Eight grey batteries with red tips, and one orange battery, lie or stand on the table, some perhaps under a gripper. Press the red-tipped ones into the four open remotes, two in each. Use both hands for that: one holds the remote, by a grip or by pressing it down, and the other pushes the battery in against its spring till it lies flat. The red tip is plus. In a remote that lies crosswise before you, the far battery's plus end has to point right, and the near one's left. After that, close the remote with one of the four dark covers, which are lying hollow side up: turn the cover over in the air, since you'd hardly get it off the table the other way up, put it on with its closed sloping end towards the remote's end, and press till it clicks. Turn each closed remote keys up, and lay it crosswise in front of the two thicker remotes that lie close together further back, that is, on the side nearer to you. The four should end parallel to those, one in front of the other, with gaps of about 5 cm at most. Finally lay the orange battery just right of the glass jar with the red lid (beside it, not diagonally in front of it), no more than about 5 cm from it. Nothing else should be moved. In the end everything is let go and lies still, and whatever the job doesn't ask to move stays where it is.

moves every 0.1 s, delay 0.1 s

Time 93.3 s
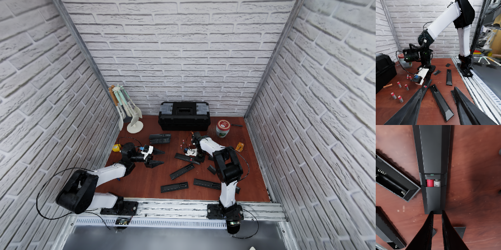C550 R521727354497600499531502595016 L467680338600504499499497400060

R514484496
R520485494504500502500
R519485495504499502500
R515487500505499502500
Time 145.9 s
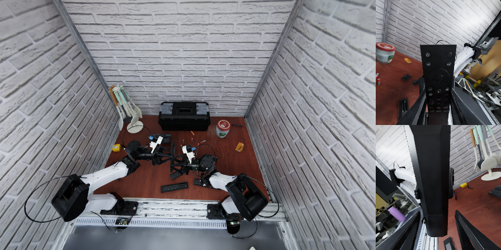C550 R480674327401491510504553585065 L481662334600498495495450414040

R501498501 L499508499496500502490
R509499500 L491508499496500502490
R517500499 L483508500496500502490
R526504501501499497500 L473513503497501506490
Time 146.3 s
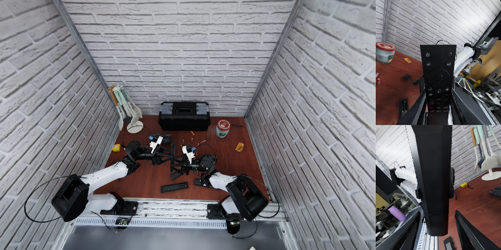C550 R482674327401491510503553585065 L480662334600499496496450414040

R531506503502497494500 L467517507499502509490
R525511509504494487500 L472527511501505516490
R518518512505490481500 L481533514502508522490
R511521515505487477468 L486537516503510525490
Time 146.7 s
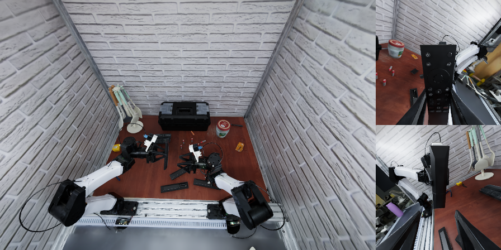C550 R490674330401497510507548587065 L472665340600508498502452412040

R511525517504487474468 L485547516501510528490
R513533513502487473483 L482556512499510529490
R516540513500487470500 L480556510499509530490
R518541513501486469500 L479552509500508530490
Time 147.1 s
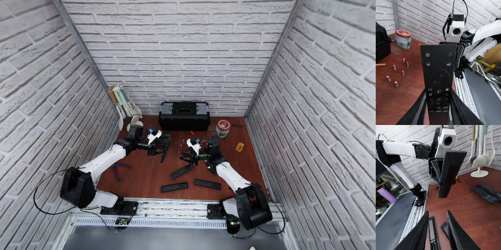C550 R492675338401517503509536593034 L470674350594533494508461408040

R521539512502485467500 L478547509501508530490
R523538511503485466500 L478545512501508529490
R524537509503485465500 L478544514501507529490
R525537505502486466500 L477544515501506529490
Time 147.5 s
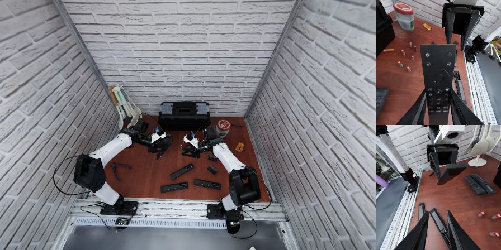C550 R495682348409542496509527596034 L467685358581558492512470405040

R525535502502487468500 L477543515501506529490
R524531505502488470500 L478541515500506529490
R522529509502488470500 L478541516500506529490
R522528512502489471500 L478541515500505530490
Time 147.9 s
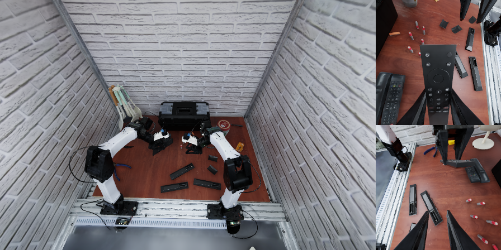C550 R501689354426567492504515599033 L462696367562578495515481403040

R521528512501489471500 L479541513500506530490
R521528512501490471500 L479540514500505530490
R521527513502490470500 L477540515500505530490
R521526513502490470500 L477543515500504530490
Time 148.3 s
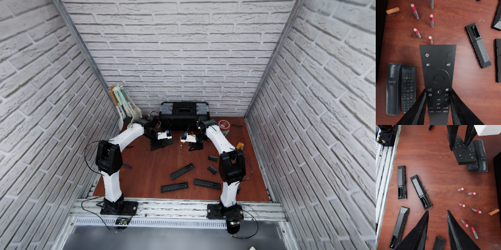C550 R505694361447584493497507600033 L459707376539592499514493401040

R522526514502491470500 L476545513500504529490
R518521507499494478500 L480535504498503522490
R519521507499494477500 L483536499497502516490
R520521509500493476500 L487537497497501511490
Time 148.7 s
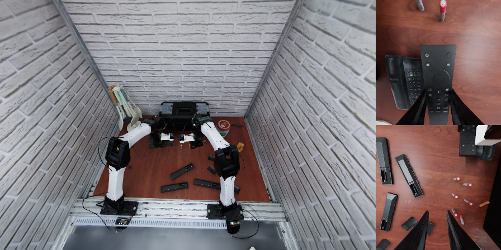C550 R509699367468595496490501599033 L455718382517599502511500401040

R519522515502491473500 L491536495496501508490
R521525516502491471500 L493538491494501506490
R523525516502491470500 L494529488493501505490
R524524517503491470500 L495521486493500504490
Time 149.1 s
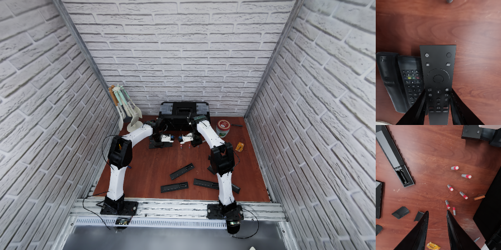C550 R512703373490600502482497598033 L453725384511599504511503401040

R524523517504491470500 L495515486493500503490
R524522518504491469500 L495515485493500503490
R522521519504491471500 L494515484492500503490
R520519519504492474500 L494515483492500503490
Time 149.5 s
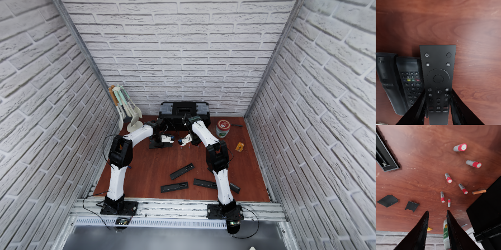C550 R517708379515598509472496596033 L453726385511599505510504401040

R518517515503493477500 L495513486493500503490
R515515511502495482500 L496509488494500502490
R511515508501496487500 L498505491496500502490
R508515505500498490500 L499501495
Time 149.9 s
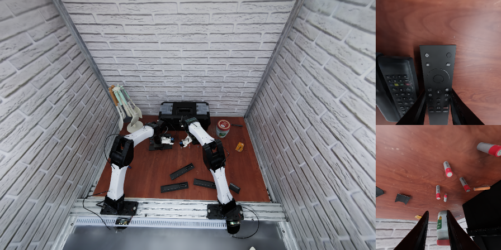C550 R521712384532593516465496593033 L452729382508600500510499401040

R507517503499498491500 L500500497
R506520499497498492500
R506522497496499493500
R505523495495499493500
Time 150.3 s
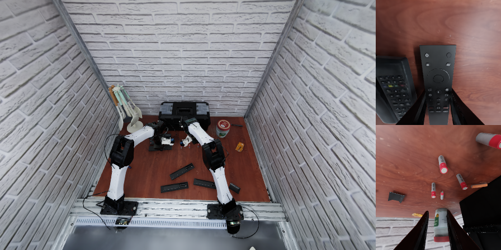C550 R521713387535592520464494593033 L452729381508600499510498400040

R505521494495499494500
R505518494495499494500
R504516493495500495500
R504514494495500495500
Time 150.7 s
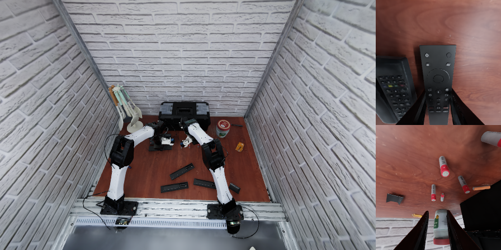C550 R522715387536591520463494593033 L452729381508600499510498400040

R504514494495500495500
R504514493495500495500
R504512494496500496500
R503506494497500497500
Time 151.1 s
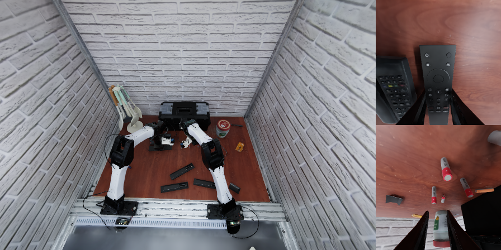C550 R522718386538591518463497593033 L452729381508600499510498400040

R503502495
R502501496
R502501497
R501501498
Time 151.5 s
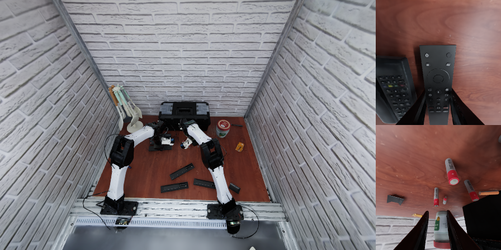C550 R522718386539590517462499593033 L452729381508600499510498400040

hold
hold
hold
R499505500 L500502501
R499511500 L500505501
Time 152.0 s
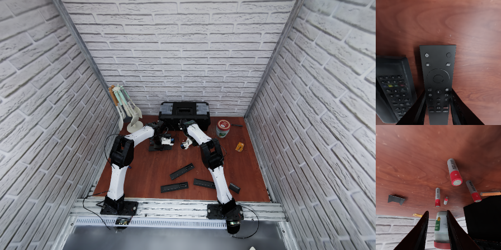C550 R523718385540590516462500593033 L452729381508600499510498401040

R498514500 L500505501500500499515
R496514503 L500505501500500499515
R495511505 L500505501500500500512
R495509506503500501500 L500504500
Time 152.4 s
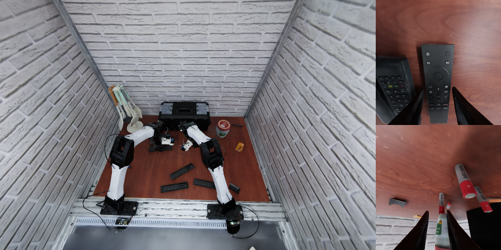C550 R523722383541590514462503593033 L452729381508600499510499401054

R496506506503500501500 L499501500
R497504506503501501500 L499498500
R498502505 L499489500
R498501505 L499480500
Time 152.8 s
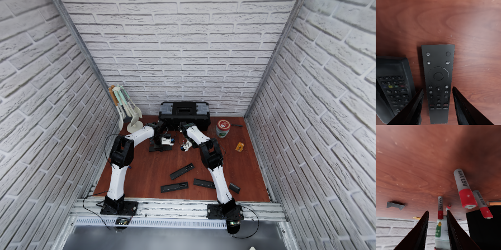C550 R523723384541590515462502593033 L452730381508600499510499401055

R498501505502500501466 L500467494500500498505
R498501505502500501466 L502455490501499496505
R498501504502500501486 L502457489501499495500
R499501504501500501490 L506461477503499491500
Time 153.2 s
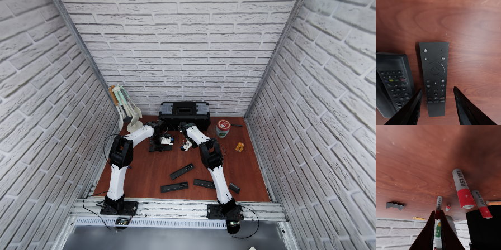C550 R522723384541590515462501593010 L452725380507600498510497401059

R499501503501500501490 L508472465503499488500
R499501502501500501490 L510481455502499486500
R499501502 L515484459504499483500
R499501502 L519486465506498481500
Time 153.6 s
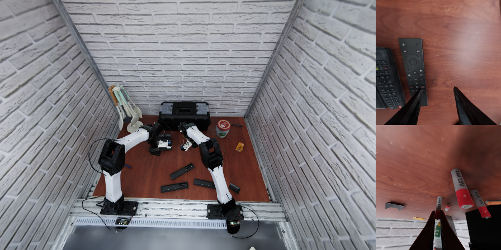C550 R522723384541590516462501593010 L451720365515599497511495401059

R499501502 L519488466506498480500
L518487480506498483500
R499499501 L519487480506498483500
R499498501 L519488477507498482500
